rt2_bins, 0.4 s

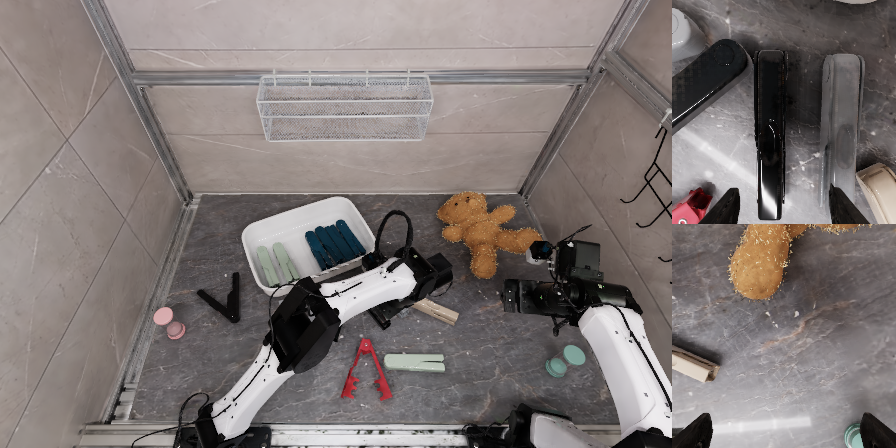R 265 -352 167, 48 -4 -88, -8 -100 0, 91. L 302 -50 76, 30 20 -93, 59 -81 2, 53. Camera -111 65 879, 64 0 -77, 0 -100 -1

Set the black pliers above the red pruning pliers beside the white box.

0 128 128 128 128 128 128 0 127 128 128 129 128 128 103
